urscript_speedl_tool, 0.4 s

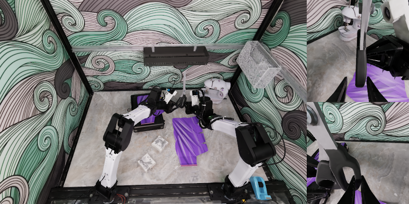R 201 737 600, -43 41 81, 90 26 35, 10. L 136 736 583, 86 41 31, 44 -28 -85, 36. Camera 884, -1 77 64, 100 1 0

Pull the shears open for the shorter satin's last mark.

speedl(in_tool([0.000, -0.002, 0.000, 0.00, 0.00, 0.00]), a=5) # right
rq_move(255) # right
speedl(in_tool([0.001, 0.001, 0.000, 0.01, 0.00, 0.00]), a=5) # left
rq_move(156) # left
